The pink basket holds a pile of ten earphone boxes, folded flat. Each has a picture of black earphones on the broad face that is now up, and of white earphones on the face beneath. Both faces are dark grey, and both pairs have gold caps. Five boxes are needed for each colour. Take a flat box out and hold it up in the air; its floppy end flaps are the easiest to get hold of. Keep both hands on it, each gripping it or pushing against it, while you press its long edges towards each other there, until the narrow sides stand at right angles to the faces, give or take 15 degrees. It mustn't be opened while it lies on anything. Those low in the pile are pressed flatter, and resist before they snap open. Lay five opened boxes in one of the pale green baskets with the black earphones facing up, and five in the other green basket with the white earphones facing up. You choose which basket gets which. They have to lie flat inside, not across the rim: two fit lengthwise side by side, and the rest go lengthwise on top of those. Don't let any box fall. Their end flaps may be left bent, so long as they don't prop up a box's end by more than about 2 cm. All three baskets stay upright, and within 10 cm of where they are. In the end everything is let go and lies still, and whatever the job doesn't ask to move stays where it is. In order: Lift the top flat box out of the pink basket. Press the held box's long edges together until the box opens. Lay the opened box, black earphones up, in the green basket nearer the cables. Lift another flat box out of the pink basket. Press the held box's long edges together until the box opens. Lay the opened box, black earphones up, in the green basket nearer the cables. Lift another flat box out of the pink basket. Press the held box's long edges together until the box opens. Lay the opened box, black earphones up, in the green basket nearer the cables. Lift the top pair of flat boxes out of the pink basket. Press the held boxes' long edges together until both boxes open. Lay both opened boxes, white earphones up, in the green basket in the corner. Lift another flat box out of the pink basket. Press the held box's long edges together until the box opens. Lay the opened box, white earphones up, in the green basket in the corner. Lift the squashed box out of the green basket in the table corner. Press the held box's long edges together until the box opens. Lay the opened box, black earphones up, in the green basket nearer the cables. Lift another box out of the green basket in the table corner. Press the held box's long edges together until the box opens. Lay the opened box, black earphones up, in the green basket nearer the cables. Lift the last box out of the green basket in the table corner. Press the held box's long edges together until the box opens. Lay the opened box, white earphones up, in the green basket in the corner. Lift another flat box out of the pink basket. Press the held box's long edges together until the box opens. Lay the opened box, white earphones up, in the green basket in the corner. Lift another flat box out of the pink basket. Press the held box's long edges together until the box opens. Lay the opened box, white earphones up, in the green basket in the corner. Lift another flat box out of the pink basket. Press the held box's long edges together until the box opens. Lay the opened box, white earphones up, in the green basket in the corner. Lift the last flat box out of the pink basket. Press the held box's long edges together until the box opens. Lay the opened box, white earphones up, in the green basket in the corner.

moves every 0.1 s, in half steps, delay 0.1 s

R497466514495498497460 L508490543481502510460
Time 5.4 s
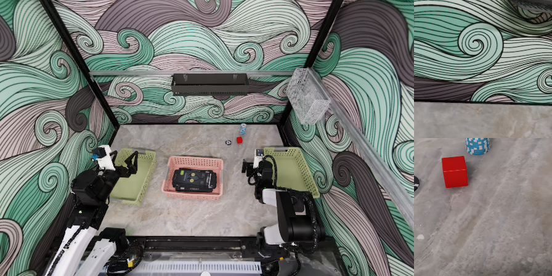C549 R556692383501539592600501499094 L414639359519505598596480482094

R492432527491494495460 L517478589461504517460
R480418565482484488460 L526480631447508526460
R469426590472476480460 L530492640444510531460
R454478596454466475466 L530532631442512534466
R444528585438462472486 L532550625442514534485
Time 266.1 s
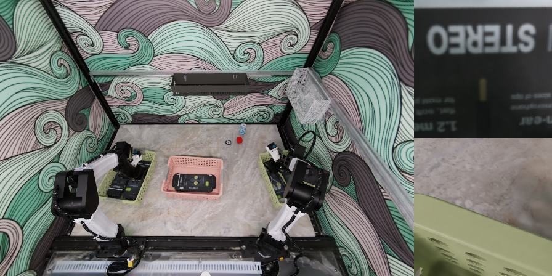C549 R579706389466572561587500549054 L404710366511598514599491488079

R503504499
R503504499
R503504499
R503504499
R503504499
R503504499
R503504499
R503514499
R503526499
R503534499
R500544496
R498546492
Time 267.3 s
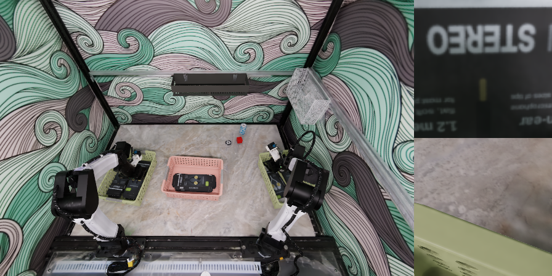C549 R579706390467571562587498549054 L404710366511598514599491488079

R497544489
R497540489
R497538489
R495536488
R496536486
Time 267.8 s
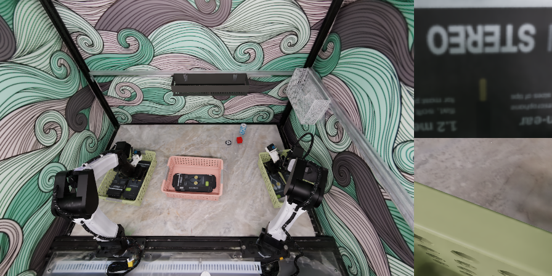C549 R580710390467571563587498549054 L404710366511598514599491488079

R496532486
R496530486
R496528486
R496528486
R496528486
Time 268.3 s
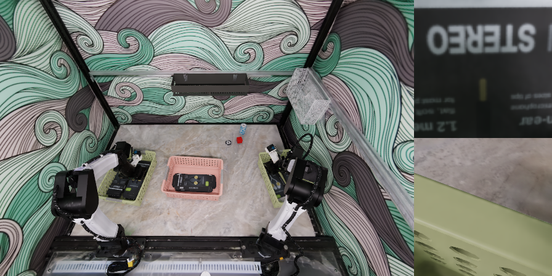C549 R580711390467571563587497549054 L404710366511598514599491488079

R496524486
R499514490
R499506493
R499506493
R498506495
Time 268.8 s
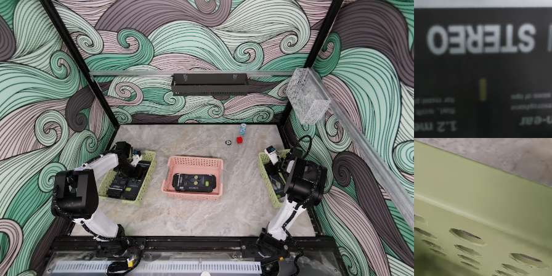C549 R579713389467571562587498549054 L404710366511598514599491488079

R498506495
R498504495
R498504495
R497504496
R496504495
R496504495
R497504496
R497502496
hold
R499502497
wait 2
R501502498
R501504498
R504504500
R508504502
R511504501
R514504503
R519504503
R523504504
R528502504
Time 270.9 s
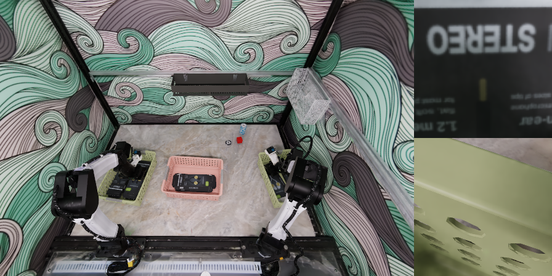C549 R579714389465571561587500550054 L404710366511598514599491488079

R531502506500504496500
R534504505499504493500
R533504507499504493500
R528504507499504493500
R527504506499506493500
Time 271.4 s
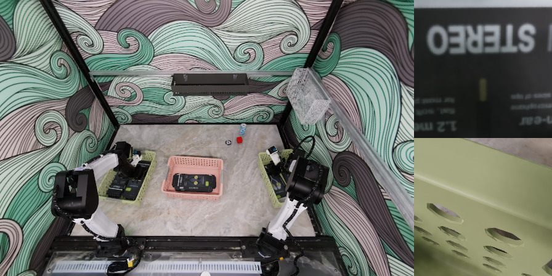C549 R581714389463570561586502551054 L404710366511598514599491488079

R525504505499506493500
R525504505499506493500
R525504505499506493500
R522504505499504493500
R518504505499504493500
R514504503499502493500
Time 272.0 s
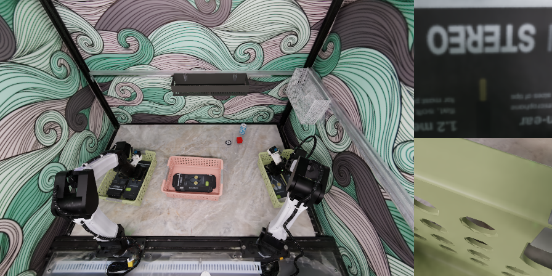C549 R582714389463570561587502550054 L404710366511598514599491488079

R510504503499502493500
R510504503501502494500
R508504502
R506504501
R506504501
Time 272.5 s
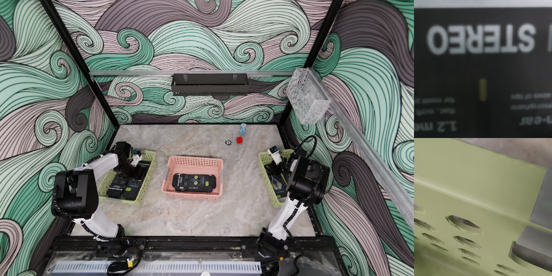C549 R583714390464571561587501549054 L404710366511598514599491488079

R504502500
R504504500
R503504499
hold
R501504498
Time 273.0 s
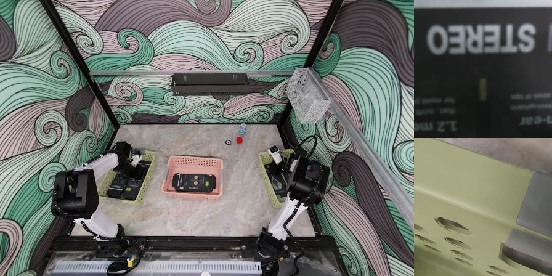C549 R584714390466571562587500549054 L404710366511598514599491488079

R499504497
R499504497
R497504496
R497504496
R497504496
R497504496
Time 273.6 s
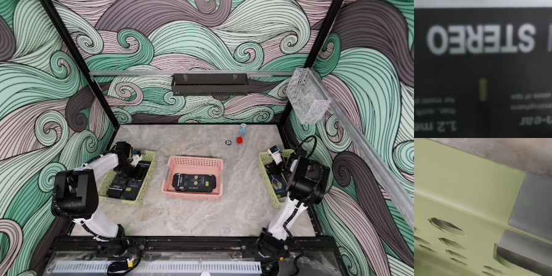C549 R584714390466571562587499549054 L404710366511598514599491488079

R498498492496502500520
R499492490493504501520
R496492486486510501511
R490492485477518501500
R492492486470528497500
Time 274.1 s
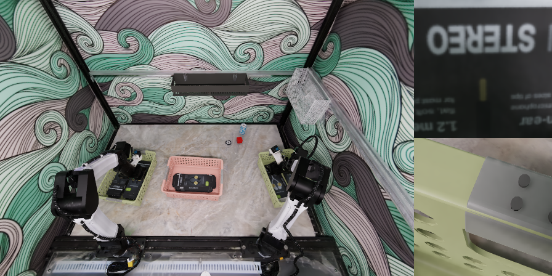C549 R586713391470572563589497546073 L404710366511598514599491488079

R496492486463536496500
R498490487461540497500
R498490487461542497500
R495492488467538498500
R492492489471534498500
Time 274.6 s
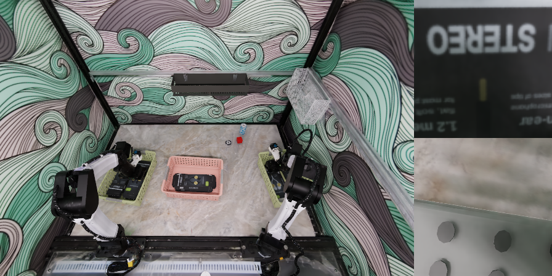C549 R587714390486585552596499528073 L404710366511598514599491488079

R491496491481524501500
R490498492486516504500
R488502493493510505500
R488504493494506506500
R487504495494504506500
